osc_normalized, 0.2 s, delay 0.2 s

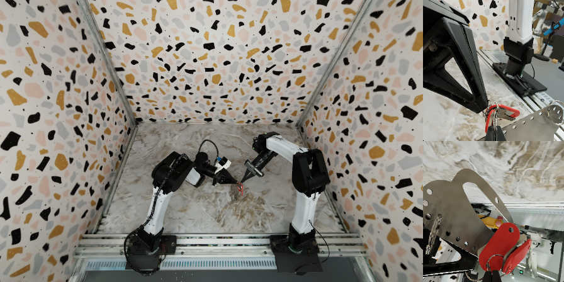R 242 -95 132, -51 65 -57, -67 -71 -21, 2. L 240 -53 123, -46 -89 1, -87 45 22, 2. Camera -144 77 874, 64 -3 -76, -1 -100 3

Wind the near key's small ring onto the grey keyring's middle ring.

[-0.002, 0.002, 0.002, 0.000, 0.008, -0.003, 1.00, -0.001, 0.001, 0.003, -0.002, -0.002, -0.009, 1.00]
